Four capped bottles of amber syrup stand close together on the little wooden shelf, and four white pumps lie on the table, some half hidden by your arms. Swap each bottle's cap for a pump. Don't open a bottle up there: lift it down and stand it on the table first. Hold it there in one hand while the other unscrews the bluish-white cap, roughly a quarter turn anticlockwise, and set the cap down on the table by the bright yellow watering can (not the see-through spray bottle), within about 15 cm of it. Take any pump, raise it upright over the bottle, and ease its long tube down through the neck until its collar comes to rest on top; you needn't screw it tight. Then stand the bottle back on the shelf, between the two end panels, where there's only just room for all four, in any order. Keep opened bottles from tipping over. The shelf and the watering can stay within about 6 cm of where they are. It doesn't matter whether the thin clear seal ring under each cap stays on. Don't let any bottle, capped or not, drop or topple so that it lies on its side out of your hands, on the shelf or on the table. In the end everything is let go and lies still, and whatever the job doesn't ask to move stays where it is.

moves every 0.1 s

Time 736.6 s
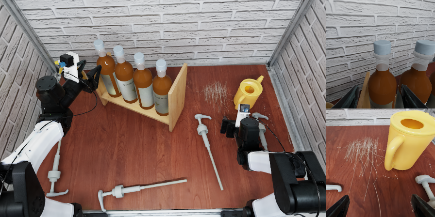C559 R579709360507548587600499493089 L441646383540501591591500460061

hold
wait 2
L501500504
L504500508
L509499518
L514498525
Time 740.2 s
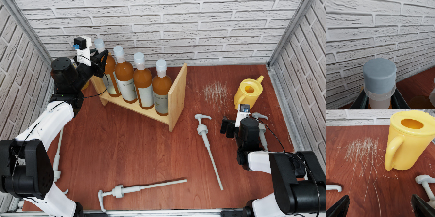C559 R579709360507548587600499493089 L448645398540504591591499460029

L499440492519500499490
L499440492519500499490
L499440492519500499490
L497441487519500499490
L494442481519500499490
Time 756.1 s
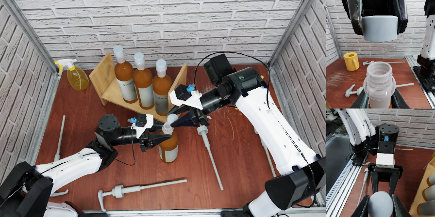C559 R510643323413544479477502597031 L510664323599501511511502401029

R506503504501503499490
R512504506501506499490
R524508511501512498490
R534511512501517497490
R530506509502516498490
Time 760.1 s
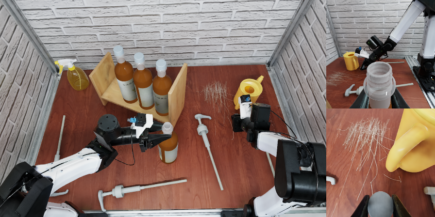C559 R583714365490568572599503511031 L509664323599501511511500401029

R510509509506511497490
R508508508506509498490
R507506506506508498490
R505501506505506498490
R504499505505505498490
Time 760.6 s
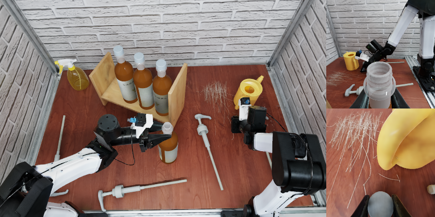C559 R584720366494568573600503505031 L509664323599501511511500401029

R503500505505504498490
R502503504505503498490
R502505503505503498490
R502503502504503497490
R502498503505503497490
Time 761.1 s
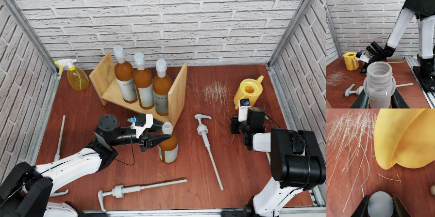C559 R584722367495567574600502505031 L509664323599501511511500401029

R502497503504503498490
R502497502504503498490
R502497502504503498490
R502497502504503498490
R502497502503503498490
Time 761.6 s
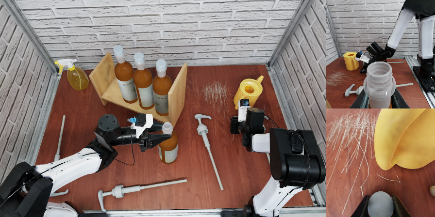C559 R585722367497566575600501503031 L509664323599501511511500401029

R502497502502502499490
R501498501
hold
hold
hold
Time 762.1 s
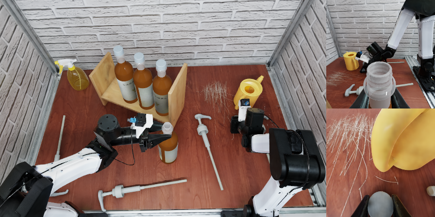C559 R585722367499565576600500502031 L509664323599501511511500401029

hold
R499500500500500500521
R499500500500500500521
R500500500500500500519
hold
hold
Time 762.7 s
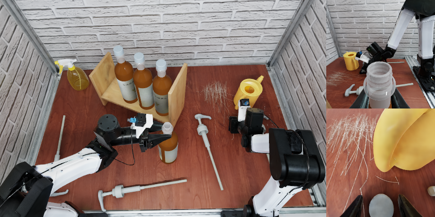C559 R585722367498565576600500502051 L509664323599501511511500401029

hold
R500495499
R500489498
R501475494499500500524
R501460492499500500524
R507451486493500500512
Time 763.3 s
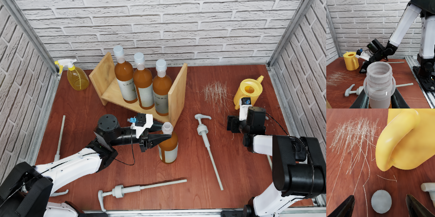C559 R585715366498565576600500502074 L509664323599501511511500401029

R514452481486501500500
R522468473479501500500
R529486462474501501500
R523503459475499501500
R520510455474498502500
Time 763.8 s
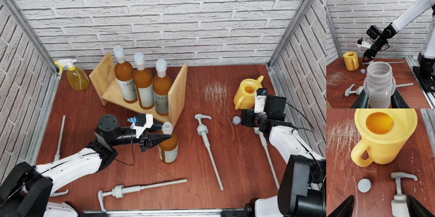C559 R596703359503578563600499495074 L509664323599501511511500401029

R517505458477496502500
R517498465481496502500
R515496470485496502500
R510498473486496502500
R506499476487496502500
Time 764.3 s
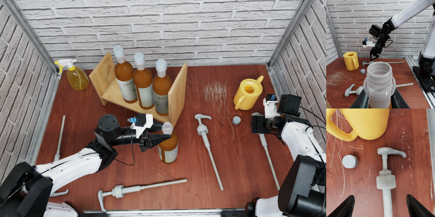C559 R604704349503589546600499495074 L509664323599501511511500401029

R505498481489496502500
R505498484491497502500
R504499486492497502500
R504499488493497502500
R505498490494497502500
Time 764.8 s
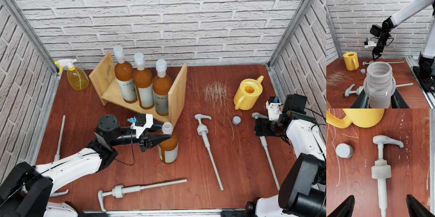C559 R606704345502592538600499497074 L509664323599501511511500401029

R506497490494498502500
R504497491495498502500
R501497493496498502500
R499497495497498502500
R499497496497498502500
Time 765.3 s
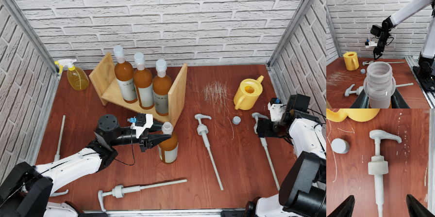C559 R608705343502594535600499497074 L509664323599501511511500401029

R500496497498498501500
R500495497
R500496497
R499498498
R498499499
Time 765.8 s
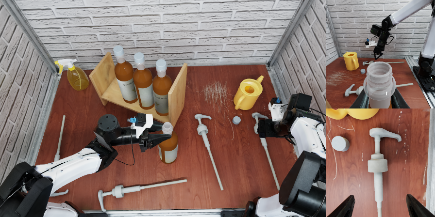C559 R608704342501594533600500498074 L509664323599501511511500401029

hold
hold
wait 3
R500503504
R500507506499500500500
R501516512498500500500
